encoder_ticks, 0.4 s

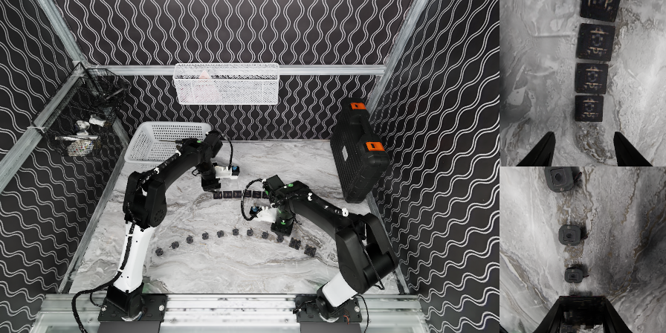R joints 30 90 61 -58 0 -43, 238 -170 75, 3 1 -100, 95 -30 2, 37. L joints -26 134 118 -68 7 56, 428 82 67, 4 -16 -99, -99 -15 -2, 56. Camera -125 -62 879, 63 0 -78, 0 -100 0
2391,3074,2740,1388,2052,1560,37,1752,3572,3395,1279,2133,2687,56

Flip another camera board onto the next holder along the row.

2396,3086,2734,1370,2055,1564,32,1751,3582,3389,1268,2134,2687,57
